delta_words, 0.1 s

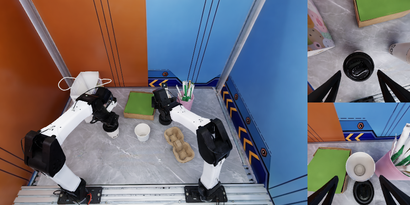R 63 687 610, 5 57 82, 100 -2 -4, 93. L -246 708 470, 7 97 24, 94 1 -33, 81. Camera 858, 0 76 65, 100 0 0

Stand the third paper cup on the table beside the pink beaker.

R right 4 down 6 away 2 tipaway 2 cw 5 open 1 L right 1 down 14 away 3 tipaway 0 close 1
